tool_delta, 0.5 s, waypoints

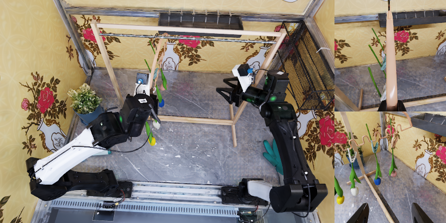R 218 598 493, -76 26 59, 61 1 79, 53. L -60 555 433, 19 28 94, 98 0 -20, 11. Camera 981, 1 85 53, 100 -1 0

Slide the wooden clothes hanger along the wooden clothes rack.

R500500500500500500501 L501471494499501500493
